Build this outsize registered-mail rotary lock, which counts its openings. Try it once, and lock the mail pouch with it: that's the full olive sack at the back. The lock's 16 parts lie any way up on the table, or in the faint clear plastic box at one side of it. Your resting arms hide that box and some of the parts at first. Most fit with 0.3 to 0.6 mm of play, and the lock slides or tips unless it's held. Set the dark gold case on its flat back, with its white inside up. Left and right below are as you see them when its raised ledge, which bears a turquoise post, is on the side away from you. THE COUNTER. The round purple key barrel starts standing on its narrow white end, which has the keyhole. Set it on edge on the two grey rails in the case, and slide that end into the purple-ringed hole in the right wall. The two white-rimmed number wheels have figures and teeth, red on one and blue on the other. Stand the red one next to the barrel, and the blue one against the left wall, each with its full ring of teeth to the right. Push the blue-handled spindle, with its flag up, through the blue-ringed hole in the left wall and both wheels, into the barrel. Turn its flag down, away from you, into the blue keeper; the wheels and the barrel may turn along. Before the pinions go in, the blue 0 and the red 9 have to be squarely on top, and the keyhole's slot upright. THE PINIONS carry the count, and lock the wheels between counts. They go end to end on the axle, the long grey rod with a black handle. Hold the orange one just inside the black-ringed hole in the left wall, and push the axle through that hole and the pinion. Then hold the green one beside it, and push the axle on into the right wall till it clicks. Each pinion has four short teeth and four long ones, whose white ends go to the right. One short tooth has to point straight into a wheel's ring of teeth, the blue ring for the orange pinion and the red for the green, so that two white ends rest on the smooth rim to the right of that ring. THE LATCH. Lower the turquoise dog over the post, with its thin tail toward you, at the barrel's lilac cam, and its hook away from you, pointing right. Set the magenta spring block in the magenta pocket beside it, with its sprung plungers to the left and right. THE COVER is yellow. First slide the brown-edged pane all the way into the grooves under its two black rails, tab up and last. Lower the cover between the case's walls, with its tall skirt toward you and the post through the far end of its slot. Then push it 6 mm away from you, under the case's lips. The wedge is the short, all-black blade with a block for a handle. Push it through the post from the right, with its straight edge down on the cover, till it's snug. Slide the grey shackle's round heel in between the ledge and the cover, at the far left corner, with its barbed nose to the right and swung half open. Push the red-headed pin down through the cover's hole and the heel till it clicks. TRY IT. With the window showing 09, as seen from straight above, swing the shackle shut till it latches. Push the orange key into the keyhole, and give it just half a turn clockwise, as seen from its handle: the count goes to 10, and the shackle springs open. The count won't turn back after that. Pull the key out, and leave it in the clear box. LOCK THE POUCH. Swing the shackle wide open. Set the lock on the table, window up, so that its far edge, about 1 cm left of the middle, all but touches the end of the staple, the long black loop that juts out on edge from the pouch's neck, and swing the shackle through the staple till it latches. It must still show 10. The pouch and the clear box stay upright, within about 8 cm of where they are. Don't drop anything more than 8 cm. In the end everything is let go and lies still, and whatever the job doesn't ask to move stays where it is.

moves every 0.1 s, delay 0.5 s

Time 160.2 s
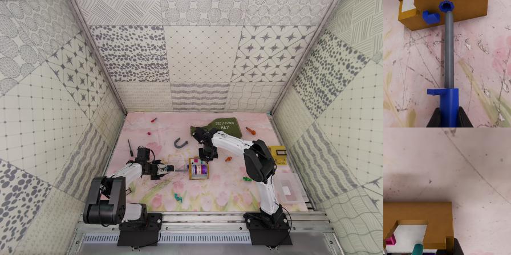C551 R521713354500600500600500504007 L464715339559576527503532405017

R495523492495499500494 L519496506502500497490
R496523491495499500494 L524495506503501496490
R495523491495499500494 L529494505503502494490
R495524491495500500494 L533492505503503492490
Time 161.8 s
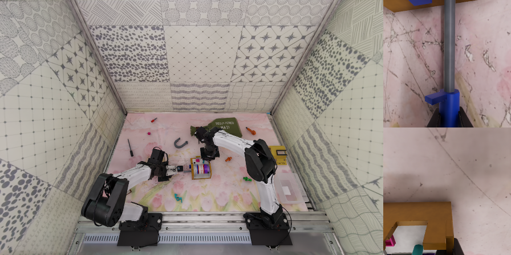C551 R524713355502600500600498507007 L470721338540587528509527404017

R496501499 L498500498
R496501500
R497501500
R497501500
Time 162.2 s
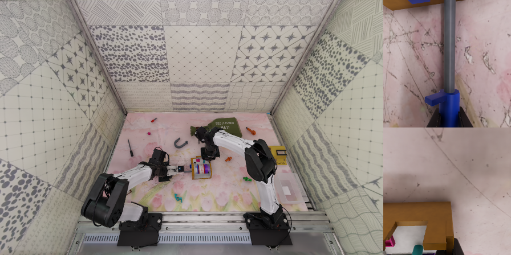C551 R524713355502600500600498507007 L470721338539588529509527404017

R496506497499500501494 L499497499
R495511495498499500494 L497495499500501500490
R495511495 L498495500
R495514493497499500494 L500493502
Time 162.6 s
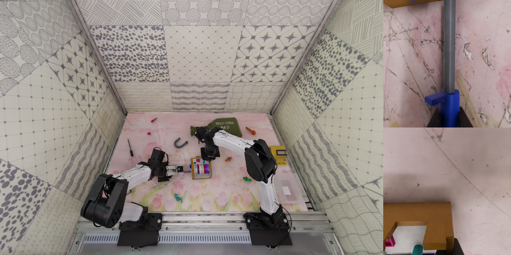C551 R524713355502600500600498507007 L469721338539587529509527404017

R495517492496499499494 L500492504502501500490
R495520491496499499494 L500491505
R495520491496499499494 L500488508504501501490
R495520491496499499494 L501487509504501501490
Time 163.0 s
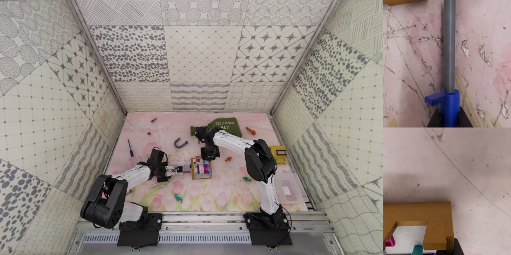C551 R524713355502600500600498507007 L468720337539588527508526404017

R496520491495499499494 L500485510504500501490
R496520490495499499494 L500484512505500502490
R496520490495499499494 L500486512505500502490
R496520491495499499494 L500489511504500502490
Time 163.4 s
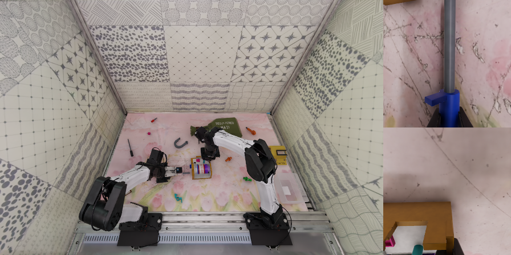C551 R524713355502600500600498507007 L468720336539588526507526404017

R496520490495499499494 L500491510504500501490
R496520490495499499494 L500492511504499501490
R496520491495499499494 L501491511504499501490
R496520490495499499494 L501492511504499501490
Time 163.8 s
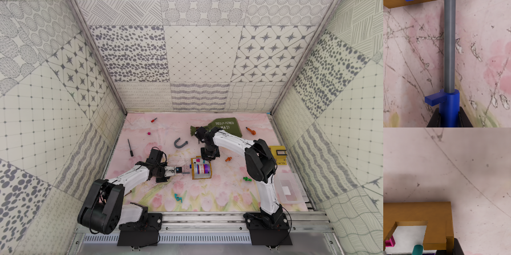C551 R524713355502600500600498507007 L468718336539588527506527404017

R496520490495499499494 L501492510504499501490
R496520490495499499494 L500495507
R496520490495499499494 L500498504
R496520490495499499494 L501499502
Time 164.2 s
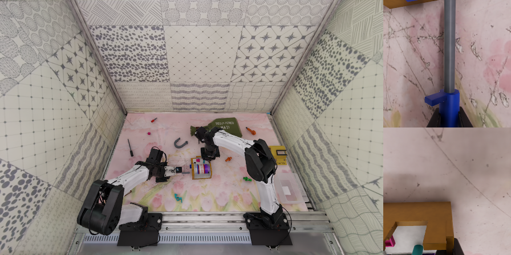C551 R524713355502600500600498507007 L467717336538588527506527404017

R496520490495499499494 L501499502
R496520490495499499494 L502499502
R496520490495499499494 L502499502
R496520490495499499494 L501499501
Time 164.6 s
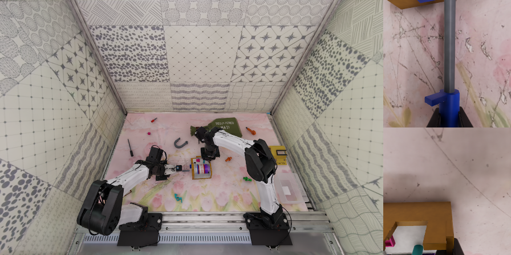C551 R524713355502600500600498507007 L467716338537588530507529405017

R496520490495499499494
R496520490495499499494
R496520490495499499494
R496520490495499499494 L502500500
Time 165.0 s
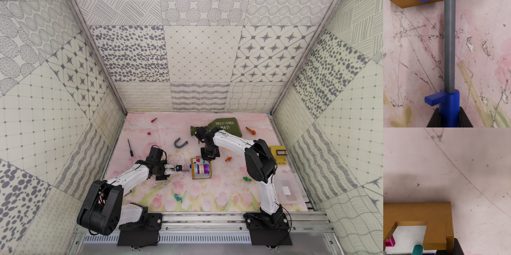C551 R524713355502600500600498507007 L467716339537588530506530405017

R496520490495499499494 L503500500
R496520490495499499494 L504500500
R496520490495499499494 L504500501
R496520490495499499494 L503501502
R496520490495499499494 L503501502
R496520490495499499494 L502502501
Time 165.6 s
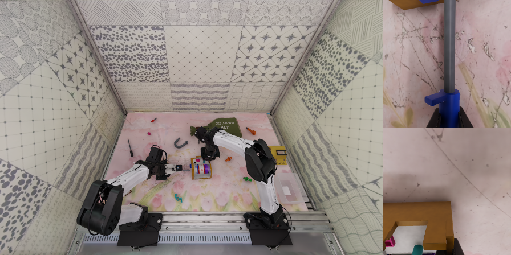C551 R524713355502600500600498507007 L468716339537588530507530405017

R496520490495499499494 L501503500
R496520490495499499494 L500504500
R496520490495499499494 L499504500
R496520490495499499494 L501504500
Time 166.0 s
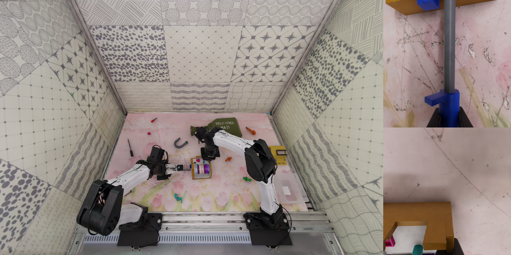C551 R524713355502600500600498507007 L469715339537587531507531405017

R496520490495499499494 L502504499
R496520490495499499494 L503503499
R496520490495499499494 L504503499
R496520490495499499494 L504503500
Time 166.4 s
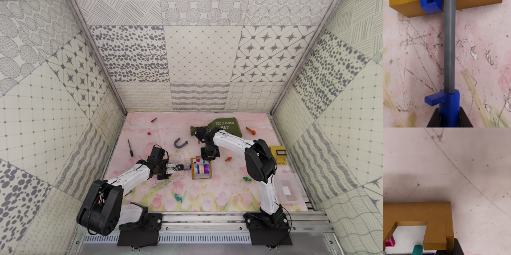C551 R524713355502600500600498507007 L469715340537587532507531405017

R496520490495499499494 L504502500
R496520490495499499494 L504501501
R496520490495499499494 L504501500
R496520490495499499494 L505502500
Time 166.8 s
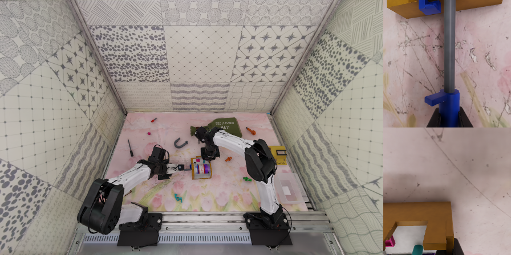C551 R524713355502600500600498507007 L470715339537588531507531405017

R496520490495499499494 L506501500
R496520490495499499494 L507501501
R496520490495499499494 L508501501
R496520490495499499494 L508501500
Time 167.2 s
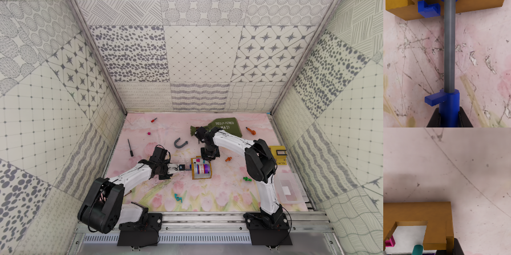C551 R524713355502600500600498507007 L471715339536588531507531405017

R496520490495499499494 L507501500
R496520490495499499494 L507501500
R496520490495499499494 L507501500
R496520490495499499494 L505501500
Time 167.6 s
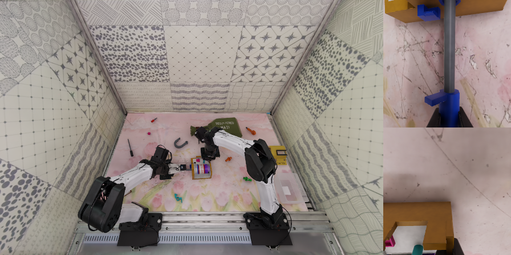C551 R524713355502600500600498507007 L473716340536588531507531405017

R496520490495499499494 L503500500
R496520490495499499494 L503501500
R496520490495499499494 L503501500
R496520490495499499494 L503501500
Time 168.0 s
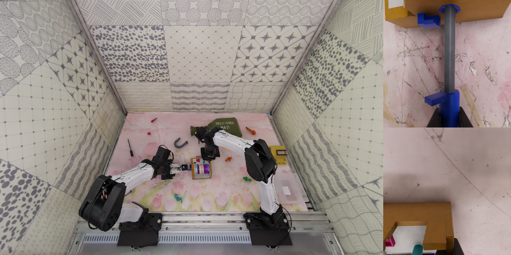C551 R524713355502600500600498507007 L474716340536588531507531405017

R496520490495499499494 L502500500
R496520490495499499494
R496520490495499499494
R496520490495499499494
R496520490495499499494 L504500500
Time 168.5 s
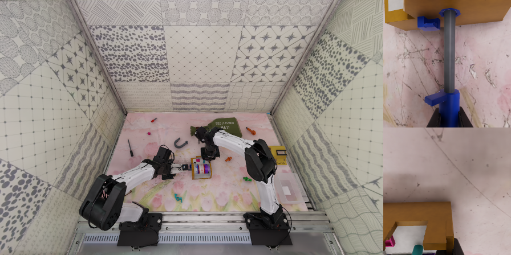C551 R524713355502600500600498507007 L475716340536588531507531405017

R496520490495499499494 L507500500
R496520490495499499494 L508499499
R496520490495499499494 L508499499
R496520490495499499494 L507499499
R496520490495499499494 L508499500
R496520490495499499494 L508499500
R496520490495499499494 L508499500
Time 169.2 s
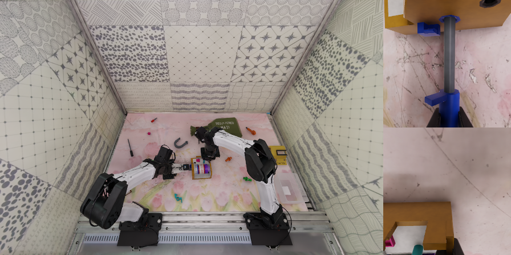C551 R524713355502600500600498507007 L477716340537588531507530405017

R496520490495499499494 L507499500
R496520490495499499494 L508499500
R496520491495499499494 L508499500
R496520490495499499494 L508499500
